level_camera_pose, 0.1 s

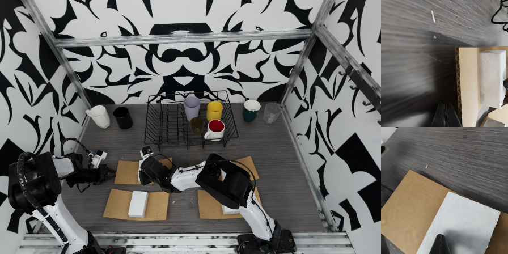R -233 820 410, -62 60 51, 77 32 56, 0. L -369 856 409, 71 62 34, 67 -75 -2, 0. Camera 868, -2 78 62, 100 3 0
R442705353438560551577532556000 L408714352571562534567425498000

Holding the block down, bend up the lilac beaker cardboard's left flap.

R445712351441566547578530555000 L412709353569563536568426498000
